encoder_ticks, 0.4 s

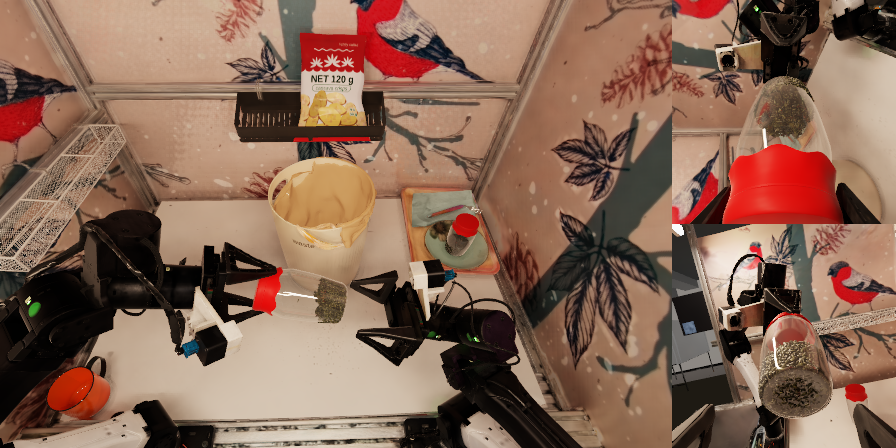R joints 25 36 22 48 -58 42, 118 -94 370, 5 95 30, 98 2 -22, 93. L joints -44 56 81 -50 33 91, 134 56 409, 18 -91 -37, -30 31 -90, 66. Camera -127 -40 841, 67 -3 -74, -3 -100 1
2328,2460,2298,2596,1386,2527,93,1552,2688,2973,1483,2423,3082,66

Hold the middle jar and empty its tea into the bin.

2456,2511,2347,2504,1503,2416,94,1552,2687,2973,1483,2423,3082,26
